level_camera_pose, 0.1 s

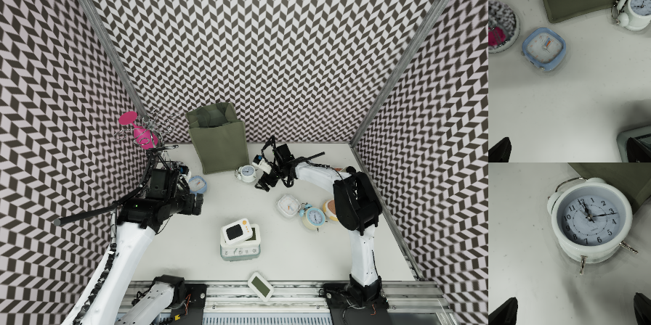R 75 736 491, -56 79 24, 48 7 88, 92. L -203 585 306, 8 83 55, 99 0 -14, 93. Camera 794, -1 78 63, 100 1 0
R519684373444579524548507588092 L449646327508583555599500486093

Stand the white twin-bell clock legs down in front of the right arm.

R514679380438573529543500590093
